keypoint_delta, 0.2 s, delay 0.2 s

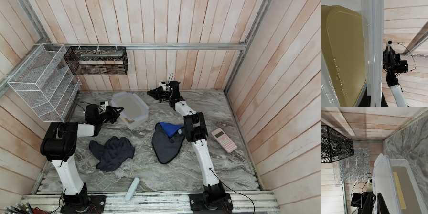R -78 759 732, -96 9 28, 8 100 -5, 5. L -242 776 606, 71 22 67, 16 -98 14, 8. Camera 890, 0 78 63, 100 0 0

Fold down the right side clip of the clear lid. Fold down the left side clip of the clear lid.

R499497500500505499500496499 L484503484505483499500513494
